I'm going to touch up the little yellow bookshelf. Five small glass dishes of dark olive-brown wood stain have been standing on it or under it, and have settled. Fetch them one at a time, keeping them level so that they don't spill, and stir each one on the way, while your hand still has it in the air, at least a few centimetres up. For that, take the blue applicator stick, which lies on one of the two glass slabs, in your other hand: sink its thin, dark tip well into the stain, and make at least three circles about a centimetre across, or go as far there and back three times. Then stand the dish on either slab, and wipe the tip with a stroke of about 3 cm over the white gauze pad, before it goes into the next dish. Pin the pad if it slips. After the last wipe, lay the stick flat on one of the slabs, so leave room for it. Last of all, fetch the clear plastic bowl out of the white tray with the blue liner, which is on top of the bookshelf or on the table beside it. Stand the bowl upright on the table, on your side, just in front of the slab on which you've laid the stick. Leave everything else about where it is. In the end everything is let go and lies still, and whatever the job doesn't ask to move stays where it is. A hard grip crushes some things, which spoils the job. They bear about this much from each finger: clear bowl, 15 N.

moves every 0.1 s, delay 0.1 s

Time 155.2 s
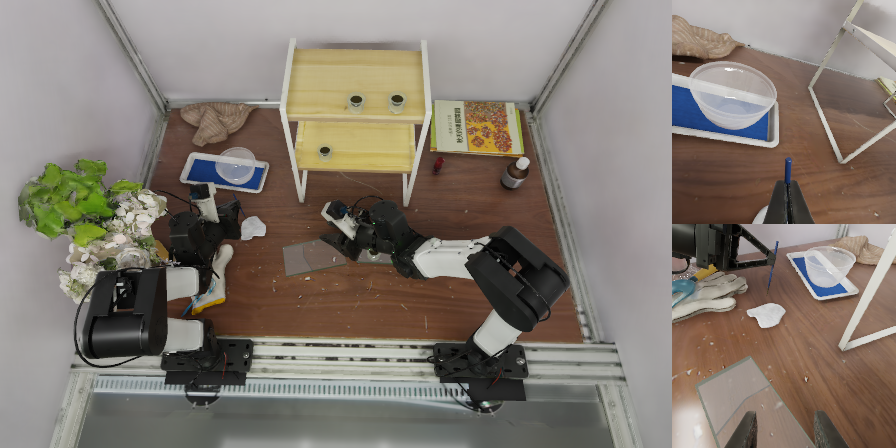C562 R484715355418544536539497592038 L430713379532531590592467478002

R469507510496499494492
R459506512496498494495
R470507507496499495500
R471510506496499494495
R470511508495499493495
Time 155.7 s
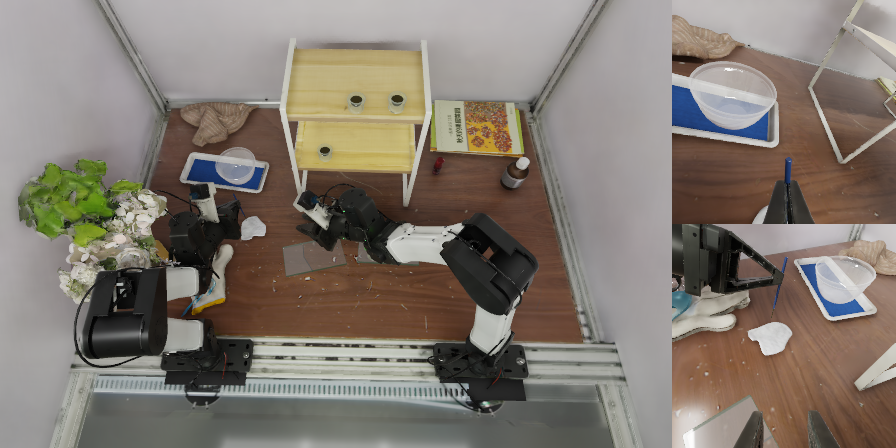C562 R471714359418547533536497593029 L430713379532531590592467478002

R460509511496498493500
R470508507496498494500
R472511506496498494500
R470514506496498493500
R463513509496498493500
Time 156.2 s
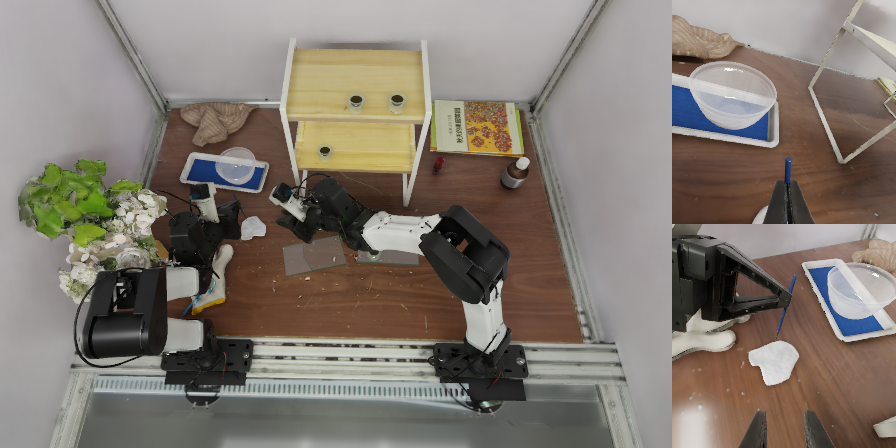C562 R457714363419551530533497594025 L430713379532531590592467478002

R460518507496497493495
R462522506496498494495
R476522503497499494500
R483527501497500494500 L500500500
R486528501497500495500 L501501500
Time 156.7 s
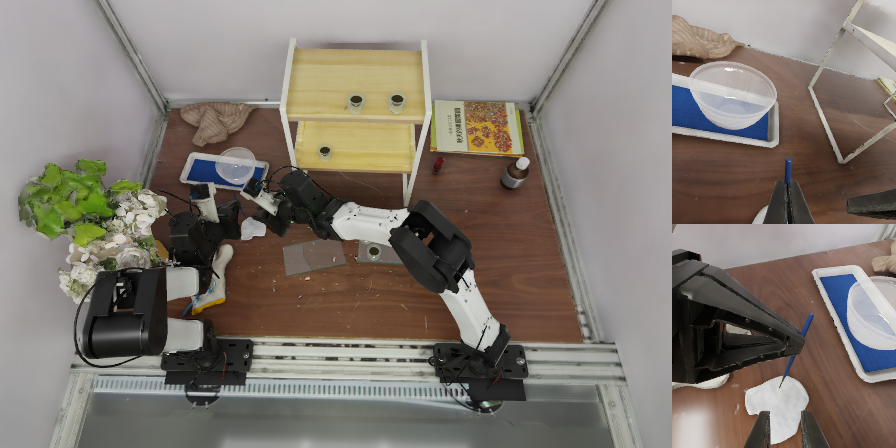C562 R442718367421555526530498595021 L430713379532531590592467478002

R486528503498500497500 L504504499
R490531502 L507507498
R495531500 L511512497
R495524501 L513515495
R495516500 L510512496
